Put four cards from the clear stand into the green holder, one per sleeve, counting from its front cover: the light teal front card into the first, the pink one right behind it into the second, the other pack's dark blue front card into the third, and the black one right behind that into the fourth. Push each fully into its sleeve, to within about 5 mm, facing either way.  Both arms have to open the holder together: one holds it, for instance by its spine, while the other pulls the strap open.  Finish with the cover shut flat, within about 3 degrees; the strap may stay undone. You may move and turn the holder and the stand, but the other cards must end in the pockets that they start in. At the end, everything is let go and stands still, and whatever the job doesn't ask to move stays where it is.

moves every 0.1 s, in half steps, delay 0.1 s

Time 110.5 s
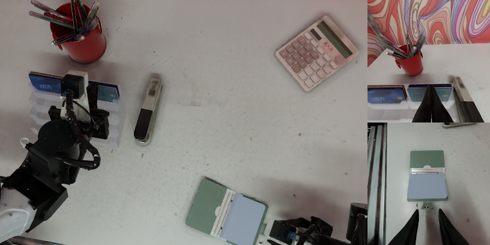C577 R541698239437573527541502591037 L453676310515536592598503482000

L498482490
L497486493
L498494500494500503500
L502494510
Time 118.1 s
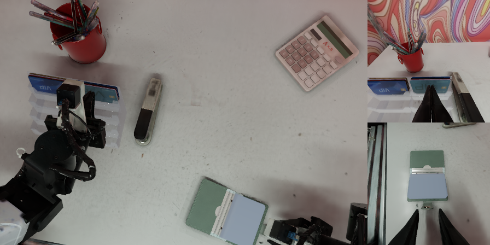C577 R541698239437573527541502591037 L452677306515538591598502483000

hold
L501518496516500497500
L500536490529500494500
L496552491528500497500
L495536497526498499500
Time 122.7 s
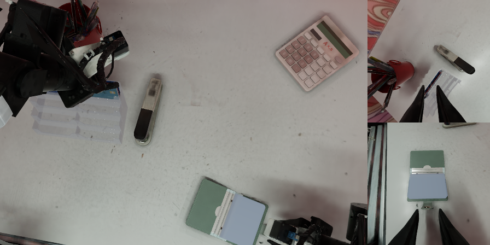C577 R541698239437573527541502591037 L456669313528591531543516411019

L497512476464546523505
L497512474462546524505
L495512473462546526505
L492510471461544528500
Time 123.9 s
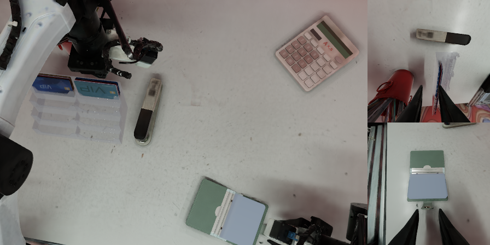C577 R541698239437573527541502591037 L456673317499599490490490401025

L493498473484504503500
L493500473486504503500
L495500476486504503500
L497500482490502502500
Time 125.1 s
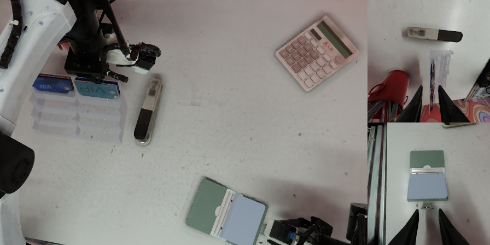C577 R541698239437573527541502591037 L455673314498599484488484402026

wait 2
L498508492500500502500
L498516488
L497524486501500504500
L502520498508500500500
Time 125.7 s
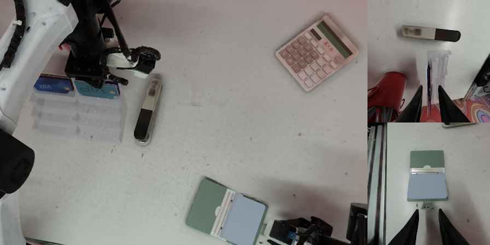C577 R541698239437573527541502591037 L454675311496598479488479403026

L506512509514500499500
L506518509512500500500
L505522507510500500500
L505528507508500500500
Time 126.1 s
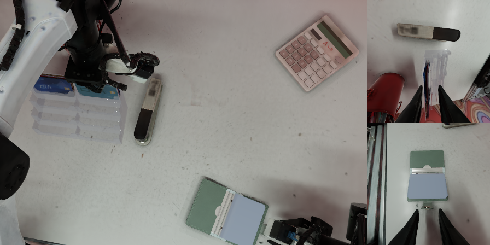C577 R541698239437573527541502591037 L454676310497598481488481403026

L505532507506500501500
L505538505
L507538505
L505538503503500504494
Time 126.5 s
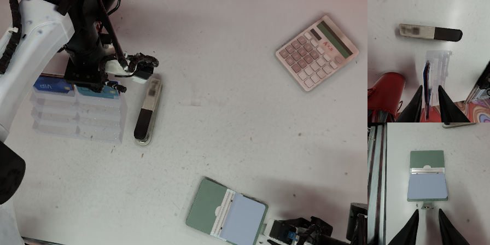C577 R541698239437573527541502591037 L454677311498599484488484402026

L506536501501500504494
L506536499
L506536497
L506536497
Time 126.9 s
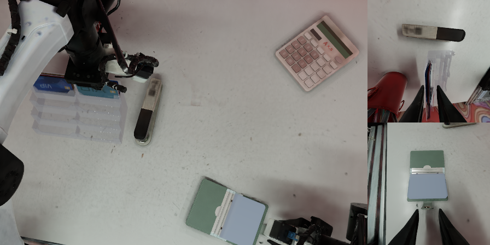C577 R541698239437573527541502591037 L454677312498599486488486402020

L505536495
L505536495497500505493
L505536495497500505493
L505536495
L505536493
L505536493
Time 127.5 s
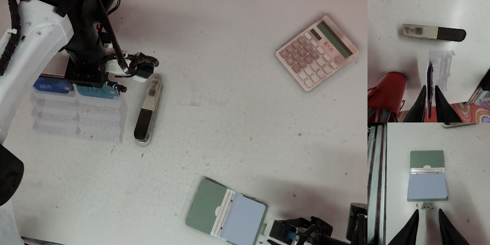C577 R541698239437573527541502591037 L454677312498599486488486402014

L505536493
L505536493495500505494
L505536493495500505494
L504534491494500503500
L504534491494500503500
L504534491494500503500
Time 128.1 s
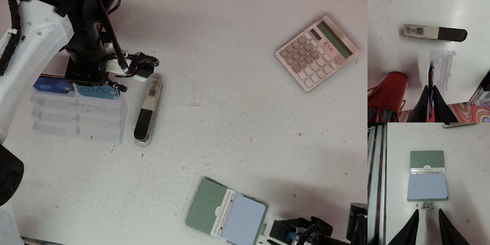C577 R541698239437573527541502591037 L454677312498599487487487402008

L504534491494500503500
L504534491494500503500
L504534491494500503500
L504534491494500503500
L504534491494500503500
L504536491494500503500
L504534491494500503500
L504534491494500503500
L504534491494500503500
L504528491494500503509
L505522493494500503509
L505514495494500503516
L506508497494500503511
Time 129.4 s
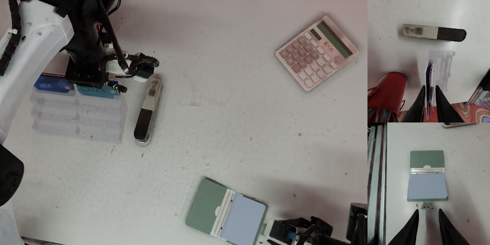C577 R541698239437573527541502591037 L454677312497599486487486402018

L504508501496500503506
L505510505
L505510507
L506512511
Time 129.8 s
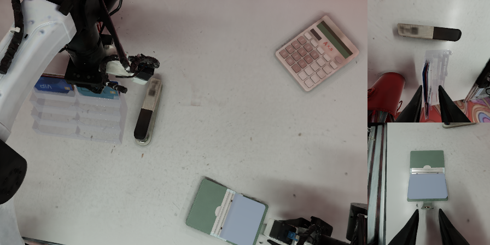C577 R541698239437573527541502591037 L454676310496598482487482402026

L506516511
L506520511
L506524509
L505528507
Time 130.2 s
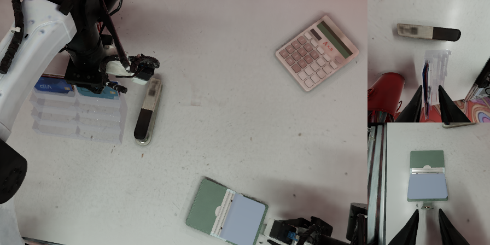C577 R541698239437573527541502591037 L454676310496598483487482402026

L505532503
L504534497
L502530489
L501528484492500502500
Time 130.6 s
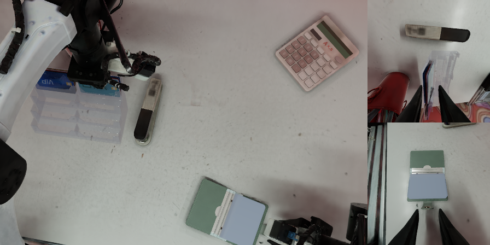C577 R541698239437573527541502591037 L455678313497599488487488402026

L498522480491500504500
L499516486494500501500
L500510492
L501504496
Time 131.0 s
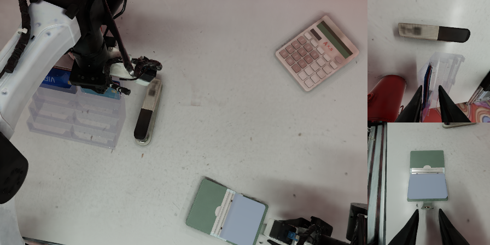C577 R541698239437573527541502591037 L454681311496599484487484402026

hold
L503496506
L503496506
L503496504
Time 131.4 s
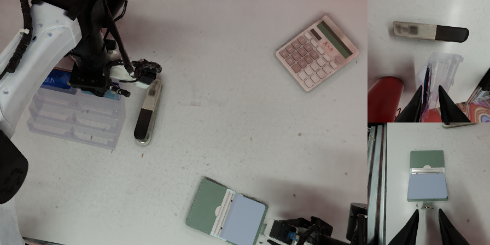C577 R541698239437573527541502591037 L454682310495598482487482402026

L503494504
L503494504
L500492502
L500492502
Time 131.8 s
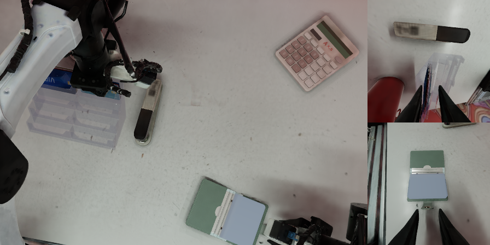C577 R541698239437573527541502591037 L454682310496598483487482402026

L500492500
L500492500
L500492500
L500494500
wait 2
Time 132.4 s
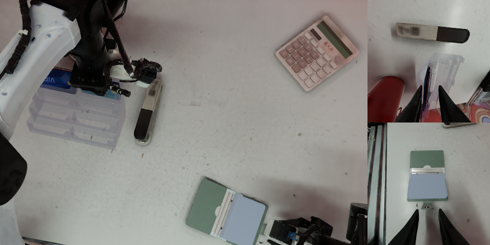C577 R541698239437573527541502591037 L454681311496599484487484402026

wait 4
L500500500500500502493
L500500500500500502493
L500500500500500502492
hold
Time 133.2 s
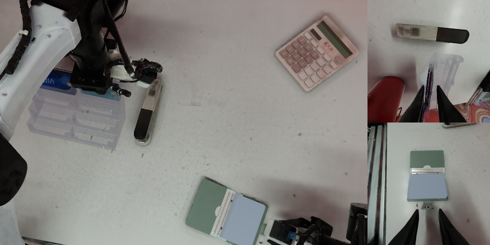C577 R541698239437573527541502591037 L455681311496599484487484402019

L496500503500498500494
hold
L496500503500500500495
hold
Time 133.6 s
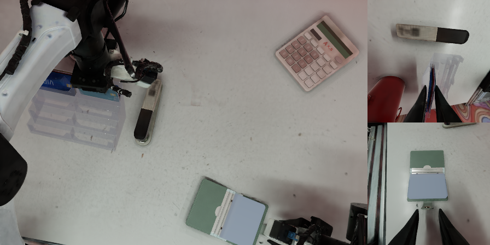C577 R541698239437573527541502591037 L455681310496599484487484402012

hold
hold
L500500502
L500498502
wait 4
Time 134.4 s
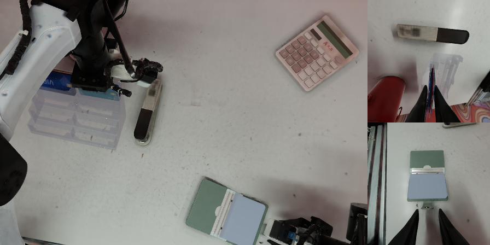C577 R541698239437573527541502591037 L455681311496599484487484402010

hold
hold
hold
hold
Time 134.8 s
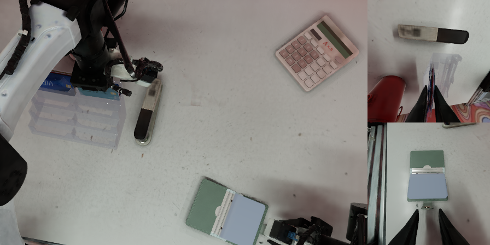C577 R541698239437573527541502591037 L455681311496599485487484402010

hold
L500496500
L500492500
L500488502
L500488500
L498490498
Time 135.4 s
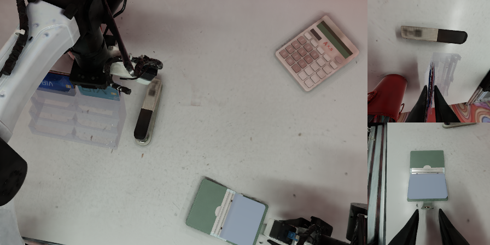C577 R541698239437573527541502591037 L455678312497599486487486402010

L498494498
L497496496494500503500
L497496496
L497494494498500502500
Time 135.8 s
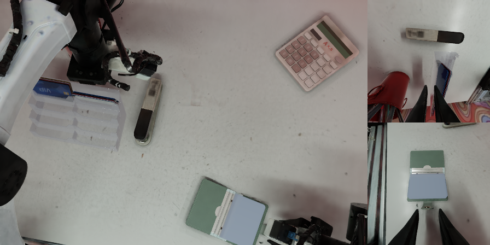C577 R541698239437573527541502591037 L456674312498599488487488402010

L497492493503500504500
L497496493
L495496495
L493496495
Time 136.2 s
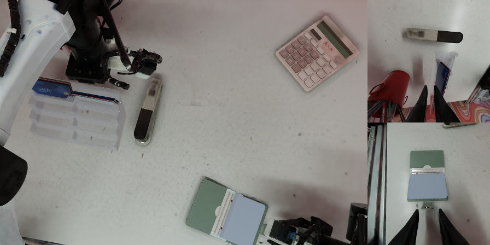C577 R541698239437573527541502591037 L456673312497599488487488402010

L495496495
L495496495
L495496495
L495496495
L497496496
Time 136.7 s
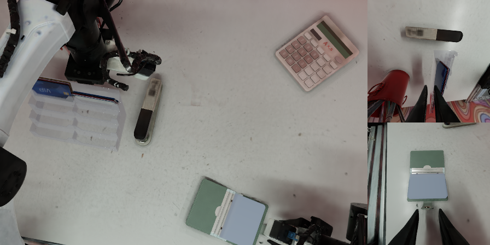C577 R541698239437573527541502591037 L455673312496599488487488402010

hold
hold
hold
hold
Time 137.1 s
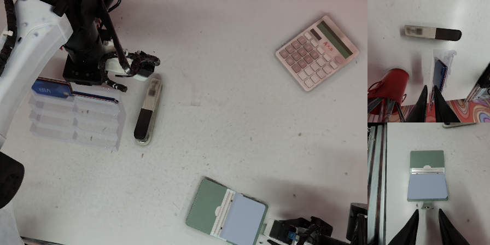C577 R541698239437573527541502591037 L454673311496599488487488402010

L499498494508488490500
L496494489515478483500
L495488485522468475500
L503478495528462468500
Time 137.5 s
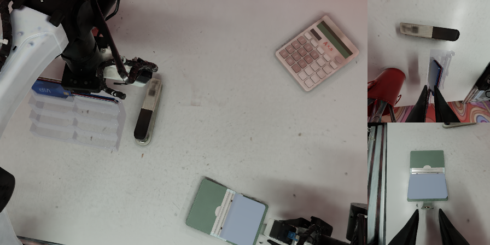C577 R541698239437573527541502591037 L453673306499600491493491401010

L503482504532460463500
L505488507531458461500
L508490511529460462500
L511486514531460461500
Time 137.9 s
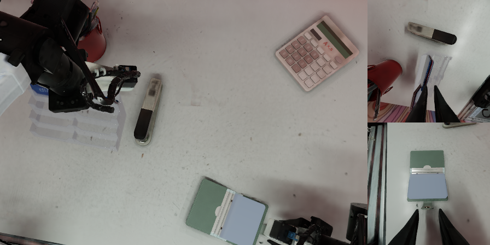C577 R541698239437573527541502591037 L450671301512599506513504401010

L511484516531460461495
L511482514531458461495
L511480516533458461500
L512480518533460461500
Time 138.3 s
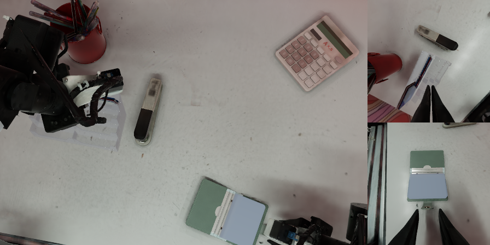C577 R541698239437573527541502591037 L449670298522596520531512406001

L510480522533460461496
L511480526535460461500
L512482530535460461500
L512482532535458461500
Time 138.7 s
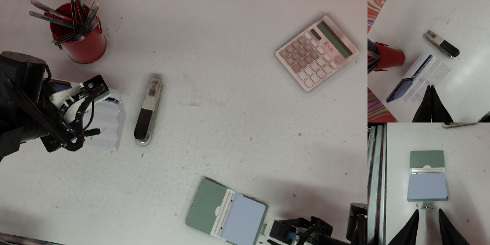C577 R541698239437573527541502591037 L448671294529589536550518416000

L513482538538458462500
L514482542538458462500
L512482542540458464500
L513480544540458464500
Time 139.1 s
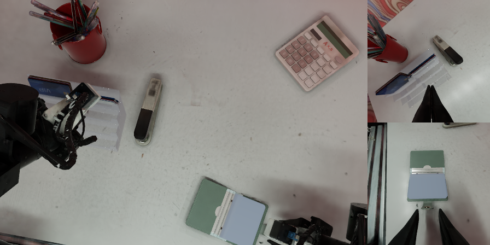C577 R541698239437573527541502591037 L448674292532579552569518430000

L511476545542456463500
L509470545544456463500
L507468546544454463500
L506464544546452463500
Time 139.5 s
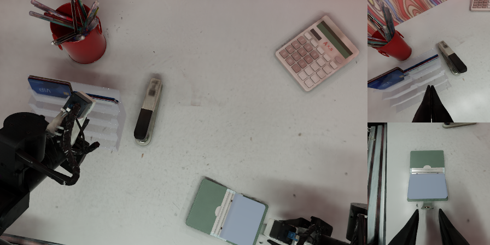C577 R541698239437573527541502591037 L449678292531569566582516445000

L504460544546452463500
L502458542547452460500
L499458545545452461500
L500460545544456463500
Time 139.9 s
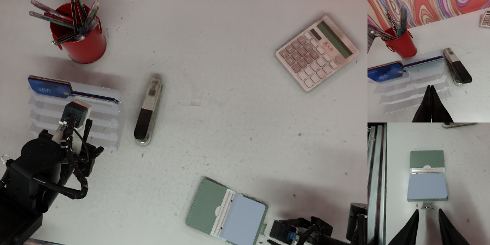C577 R541698239437573527541502591037 L450681292524556579592512464000

L501466549535466471500
L502468553530474476500
L503462557527482481500
L506462552523490483500
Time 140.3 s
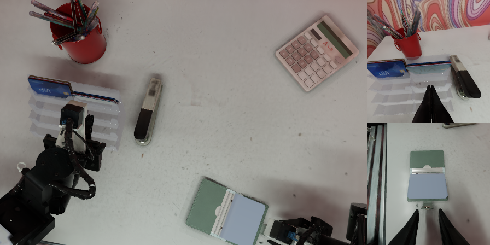C577 R541698239437573527541502591037 L450683296517548586597507477000

L508460549522494486500
L509458549520494488500
L513460548516498489500
L518456552516500489500
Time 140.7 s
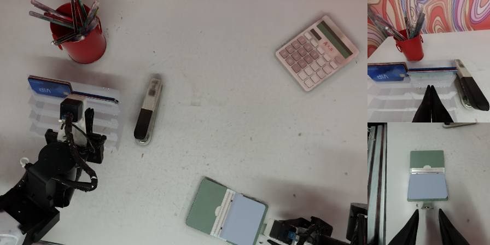C577 R541698239437573527541502591037 L450684299515546588598506481000

L517454546518500488500
L517458537517500491500
L516460530517502491500
L514462528515502491500
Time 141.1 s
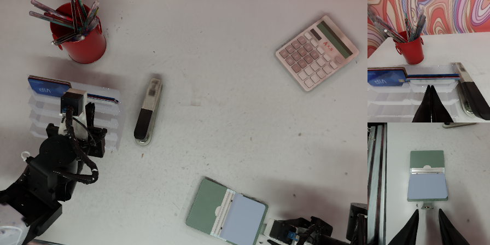C577 R541698239437573527541502591037 L450683302514545588598505482000

L512456520515500493500
L510454510515500493500
L508446498515500493500
L500440490513498493500
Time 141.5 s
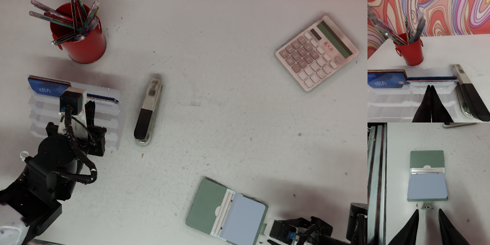C577 R541698239437573527541502591037 L451681302516543589598503481000

L497440482511498496500
L494446479506498501500
L493466487
L495482497
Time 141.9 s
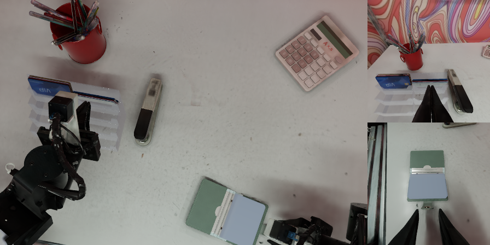C577 R541698239437573527541502591037 L451672298518536591598502480000

L497492505
L499490506
L502484510504496499500
L504480509506496497500
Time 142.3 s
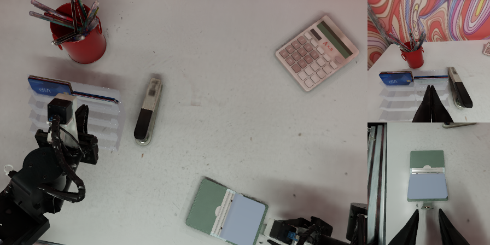C577 R541698239437573527541502591037 L450673298517539590598503481000

L504482509506498497500
L503488507
L501494504
L501492504
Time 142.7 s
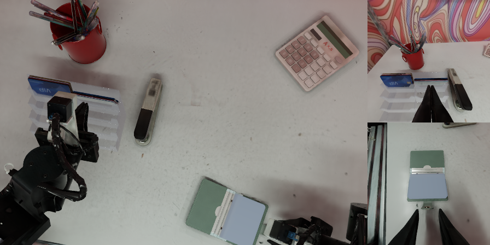C577 R541698239437573527541502591037 L450672298516538591598503481000

L501490504
L501492504
L501492504
L502496502
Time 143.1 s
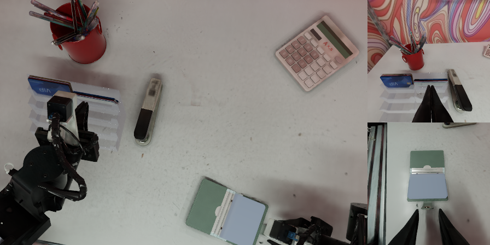C577 R541698239437573527541502591037 L451671299516537591598503481000

hold
hold
hold
hold
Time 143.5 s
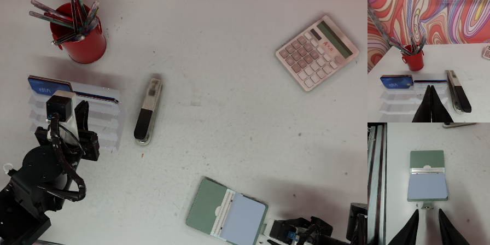C577 R541698239437573527541502591037 L451670299516537592598502482000

L502522502
L503542504
L500542502
L499544504
L502534508
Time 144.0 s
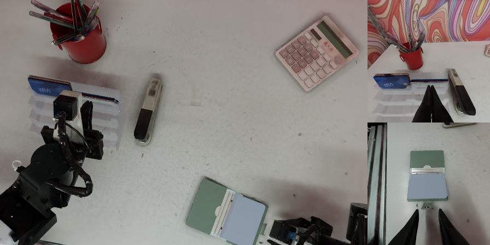C577 R541698239437573527541502591037 L452675300516538591598503482000

L502530508
L498524509
L500514510
L500512508
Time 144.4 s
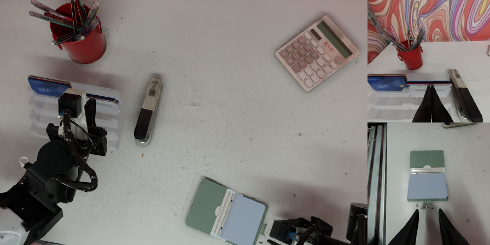C577 R541698239437573527541502591037 L452678303515537592598502483000

L503510507
L504506509
L504504509
L507502513
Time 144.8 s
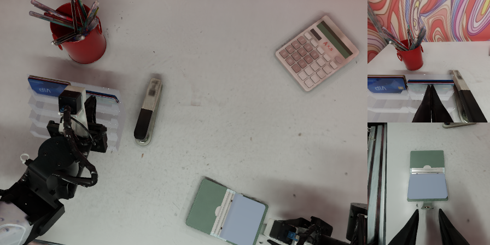C577 R541698239437573527541502591037 L452679304515537592599502483000

L507500515
L507500513
L505502505
L504502501
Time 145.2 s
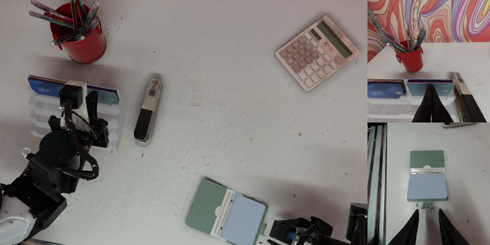C577 R541698239437573527541502591037 L452679307515537592599501483000

L504504499
L502504500
L502504500
L502504498
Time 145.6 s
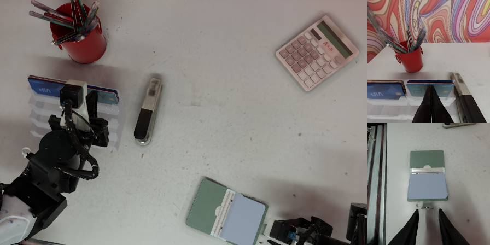C577 R541698239437573527541502591037 L453679307515536592599501483000

L502504498
L502504498
hold
hold
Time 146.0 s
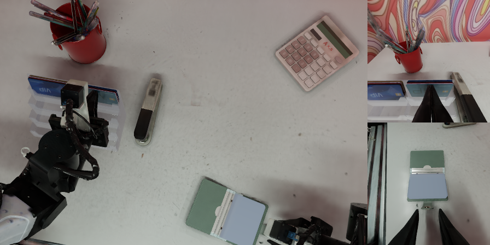C577 R541698239437573527541502591037 L453679307516537592598502482000

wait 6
L498500492
L497500486
L496490480
L494480479
L494468479
L492466479
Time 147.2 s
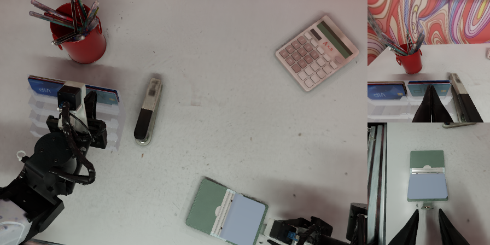C577 R541698239437573527541502591037 L453676305518534592598501481000

L491482485493496505500
L495492493494496503500
L495506497493496505500
L495506497494496503500
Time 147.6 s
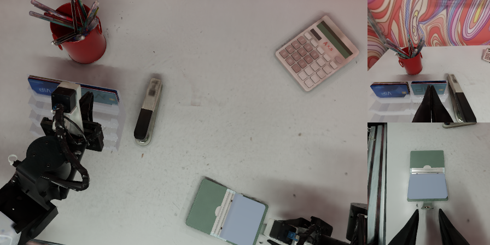C577 R541698239437573527541502591037 L452672304518535592598502480000

L496502499496496503500
L496500499
L496498501
L498494500
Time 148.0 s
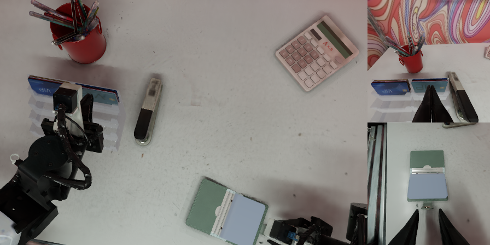C577 R541698239437573527541502591037 L452673303517536592598503481000

L500494500
L500494500
L500496500
hold
